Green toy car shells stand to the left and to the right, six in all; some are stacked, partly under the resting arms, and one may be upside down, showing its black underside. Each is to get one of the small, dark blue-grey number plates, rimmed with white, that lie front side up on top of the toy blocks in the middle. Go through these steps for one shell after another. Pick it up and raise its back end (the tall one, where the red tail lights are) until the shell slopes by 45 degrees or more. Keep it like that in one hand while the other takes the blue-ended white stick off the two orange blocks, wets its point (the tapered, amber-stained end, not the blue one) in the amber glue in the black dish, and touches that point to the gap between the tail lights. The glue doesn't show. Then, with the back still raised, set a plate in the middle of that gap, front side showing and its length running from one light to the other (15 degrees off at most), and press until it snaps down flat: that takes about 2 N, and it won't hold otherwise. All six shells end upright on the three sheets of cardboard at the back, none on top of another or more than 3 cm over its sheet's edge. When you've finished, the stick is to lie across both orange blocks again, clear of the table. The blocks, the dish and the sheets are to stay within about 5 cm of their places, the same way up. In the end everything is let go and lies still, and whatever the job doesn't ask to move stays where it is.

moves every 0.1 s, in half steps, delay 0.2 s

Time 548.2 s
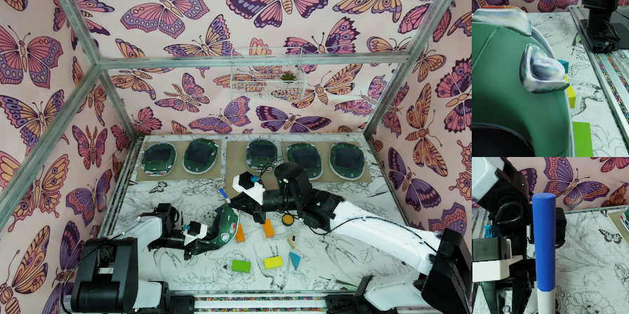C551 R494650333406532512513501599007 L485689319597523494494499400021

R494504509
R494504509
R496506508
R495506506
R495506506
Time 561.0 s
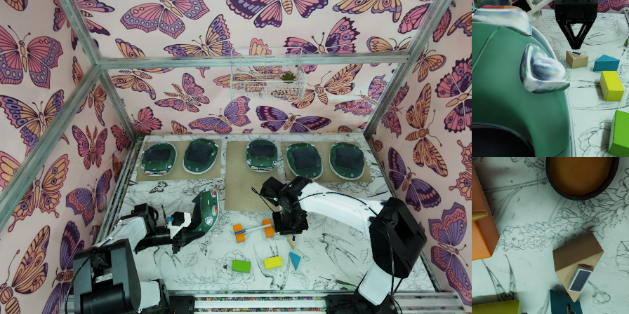C551 R542702332506600495600494504023 L473686329595523520521499402021

R526488501509544498500
R520488500507536500500
R517488502507526500500
R514488505508518501500
R511488504508512501500
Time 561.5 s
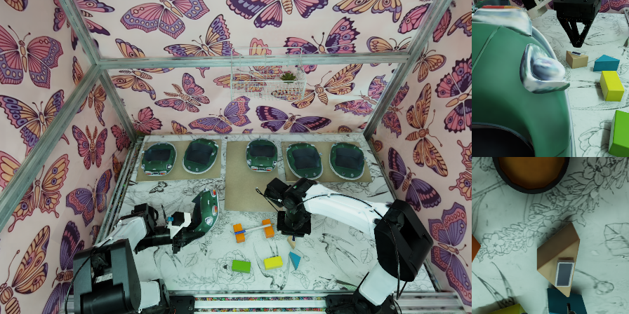C551 R545702331507600495598493483023 L473686329595523520521499402021

R511486504507508500500
R509486506507508500500
R509488506506506501500
R507494502
R506498501
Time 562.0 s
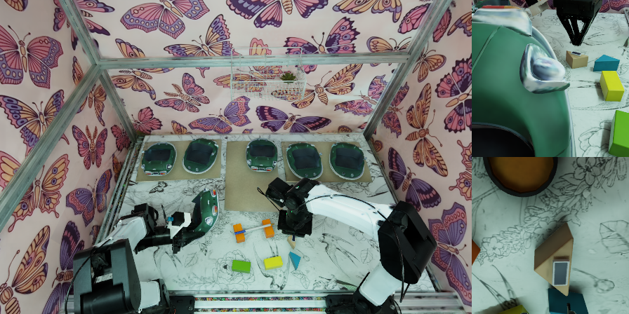C551 R546701331506600497597494477023 L473686329595523520521499402021

hold
hold
hold
R507516502
R514528505
R515536506
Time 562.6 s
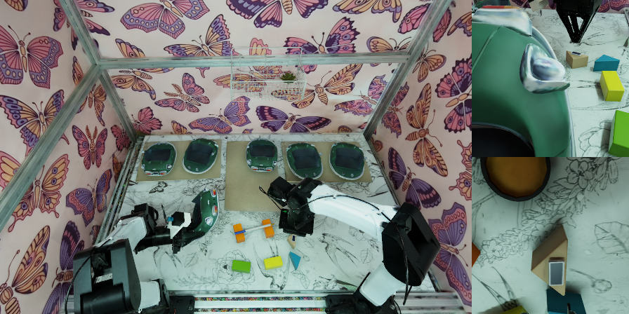C551 R547700332506600498597494475023 L473686329595523520521499402021

R507528510
R497524510
R493522510
R493524508
R495520506
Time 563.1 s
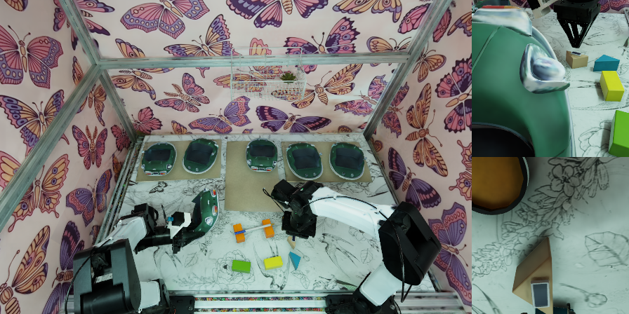C551 R550705332506600497596493473023 L473686329595523520521499402021

R496522505
R498526504
R498528504
R498526504
R495518504
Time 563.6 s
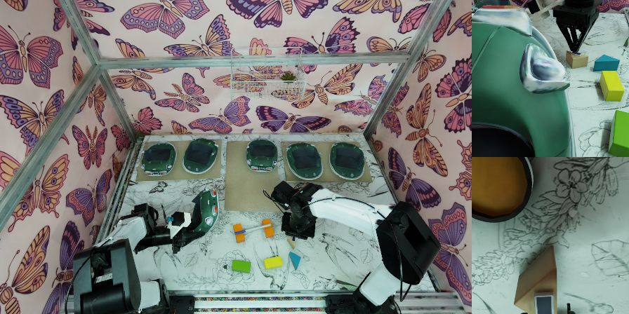C551 R550708332505600498596494474023 L473686329595523520521499402021

R497514502
R497512502
R498512501
R498510501
R498510501
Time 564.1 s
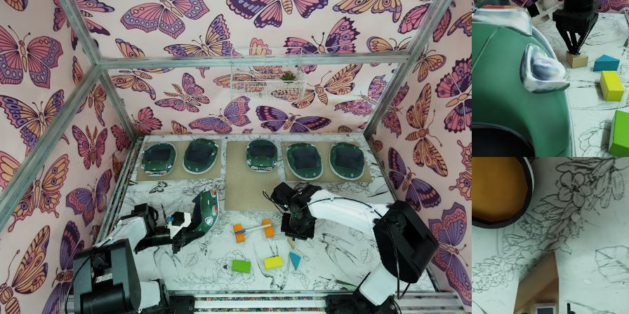C551 R549709332505600499596495474023 L473686329595523520521499402021

R498508501
R498506501
hold
hold
hold
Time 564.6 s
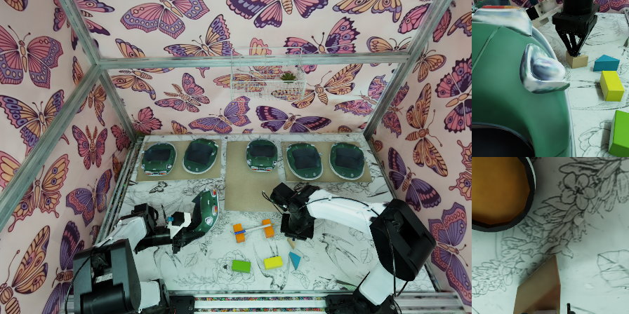C551 R549710333506600498597494476023 L473686329595523520521499402021

R500500500500502500477
R498500501500502500477
R502500499499502498490
R502500499499502498490
R502500499499502498490
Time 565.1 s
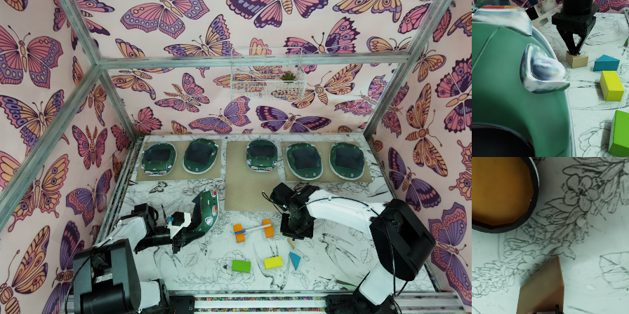C551 R549711333506600498597494476011 L473686329595523520521499402021

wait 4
R496474498
R493448498501500502490
R473426498502498509490 L511504491500508500490
R455416497504496515490 L524506482500516500490
R448420492505496516490 L530506480500518500490
R439420486504494522490 L533508474497520500490
R436420486503494523490 L532510473497520500490
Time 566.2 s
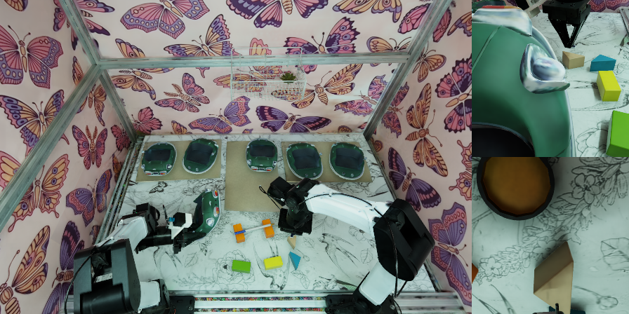C551 R546703334505600498597495476011 L475686328596523517517500401021

R431418485502494526490 L532512473497520500490
R426414486503494528490 L534514469497522500490
R427418483503494528490 L534516466497522500490
R428420485502494526490 L535518463497524500490
R427422483502494526490 L522516473496516501490
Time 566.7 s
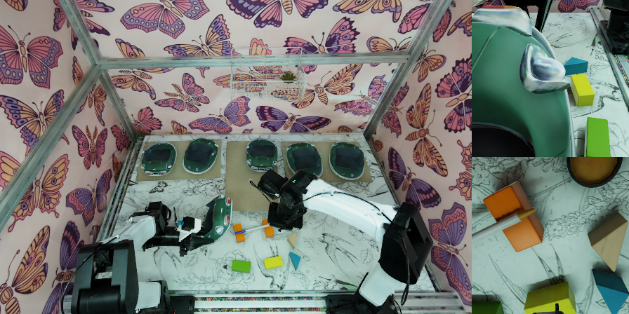C551 R533690333494600501598507480010 L482686323597523502502501400021

R425422484502492526491 L509516483494508499490
R425428484501492524491 L501514492
R426430486500492523491 L501512492
R426430486500494523491 L501510492
R429432486499494521491 L500510493
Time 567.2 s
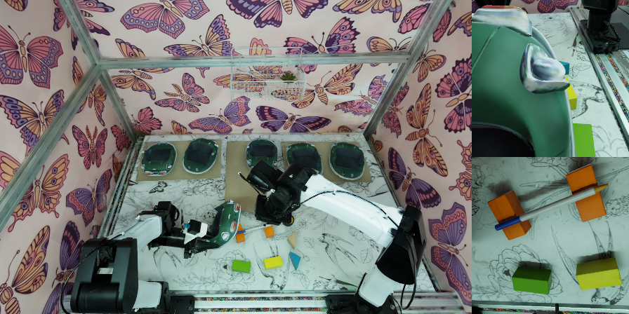C551 R520677332480598504597520485010 L486687320597523494493501400021

R449450486498494517491 L501510494
R456458488497496512491 L501508494
R461466489496496508491 L500502497
R457464493499496508491
R460466490499496508491
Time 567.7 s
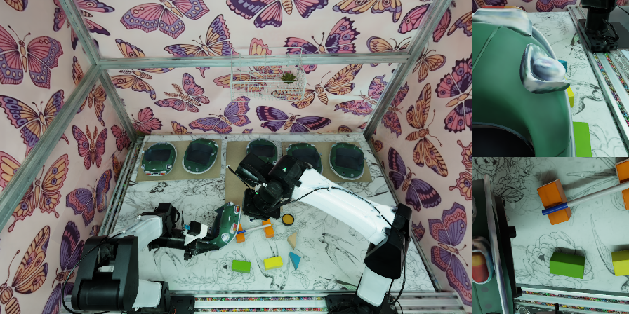C551 R510668332473596504595527487010 L486689319597523493493499400021

R469468489499496506491
R477474490499498506491
R480482490
R481490492498498504491
R476492495500498503491
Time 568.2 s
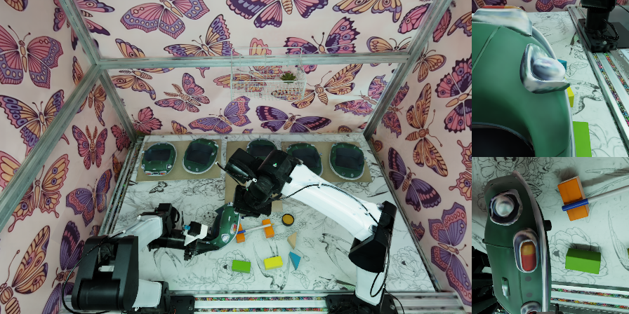C551 R504665332473596503595527487010 L486689319597523493493499400021

R472492496
R474492495501496502490
R481488495
R486484495
R494484495502498506491
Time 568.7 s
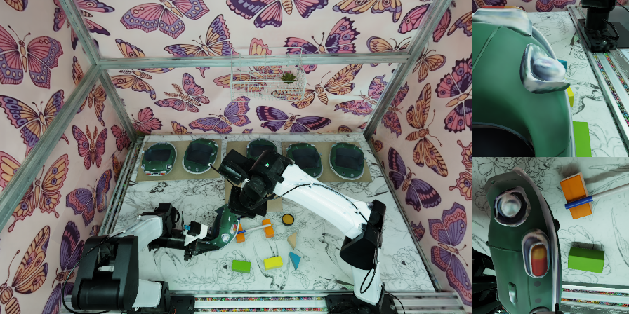C551 R501666332475597502596525487010 L486689319597523493493499400021

R492484496503498508490
R492484496503498508490
R492484496503498508490
R492484496503498508490
R493484498502498506490
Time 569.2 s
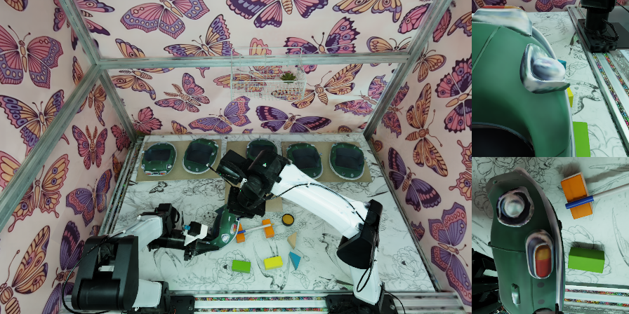C551 R501666332476597501596524487011 L486689319597523493493499400021

R496484498502500506490
R497486500
R497486500
R499488498
R499492498
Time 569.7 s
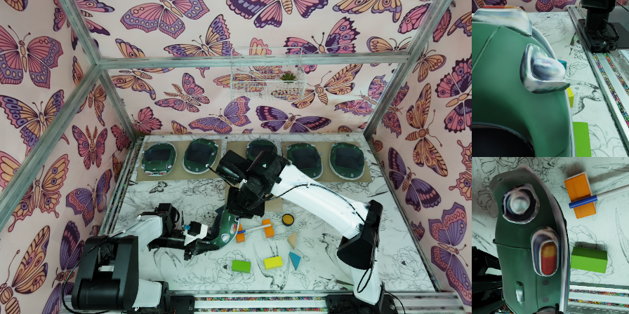C551 R500666332475597502596525488011 L486689319597523493493499400021

R499496498
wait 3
R500508503
R498514504
R498520507
R502524506
